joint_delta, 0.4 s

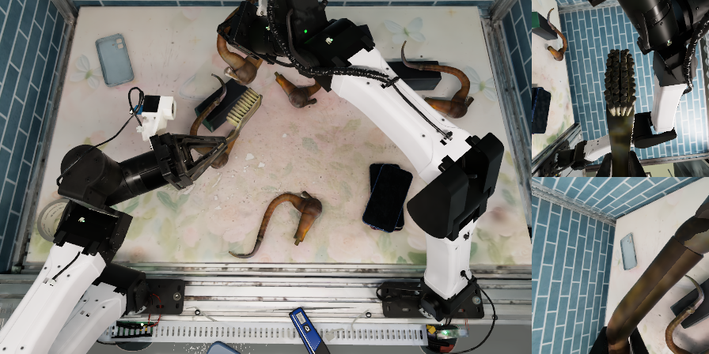R joints 39 119 119 -30 -14 55, 440 105 289, 50 72 -49, 12 -62 -78, 17. L joints -16 45 27 22 52 -86, 215 105 298, 38 -92 3, -11 -1 99, 14. Camera -30 22 843, 34 2 -94, 1 -100 -1

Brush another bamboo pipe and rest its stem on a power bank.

R478728718199373135483 L374544525365335980486
